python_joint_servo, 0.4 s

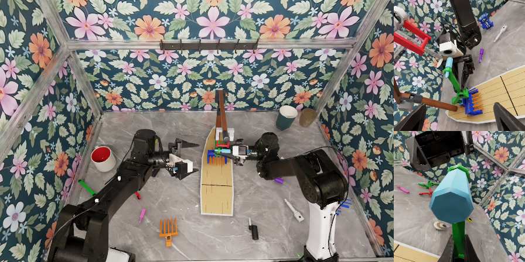R joints 18 120 58 66 -70 -28, 384 -20 164, 4 100 1, 86 -4 51, 11. L joints -13 83 50 6 62 73, 316 73 228, 19 -95 -23, -67 4 -74, 84. Camera -107 72 900, 63 -1 -78, -1 -100 0
right.servo_j([0.309, 2.097, 1.009, 1.151, -1.223, -0.488])
right.gripper.move(0.011)
left.servo_j([-0.232, 1.442, 0.876, 0.107, 1.078, 1.275])
left.gripper.move(0.084)

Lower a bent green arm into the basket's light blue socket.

right.servo_j([0.308, 2.131, 0.993, 1.155, -1.224, -0.484])
right.gripper.move(0.000)
left.gripper.move(0.085)
